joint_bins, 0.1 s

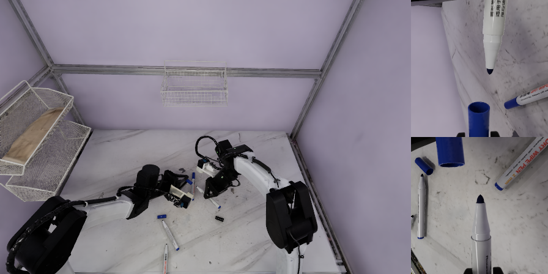R joints 21 114 92 -66 -32 -20, 330 -80 99, -16 51 -85, 61 -62 -49, 12. L joints -30 103 51 25 19 94, 391 12 107, 55 -71 -43, -35 27 -90, 12. Camera -43 -49 823, 68 -3 -73, -1 -100 2

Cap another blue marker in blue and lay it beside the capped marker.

128 128 128 128 128 128 0 128 128 128 128 128 128 0
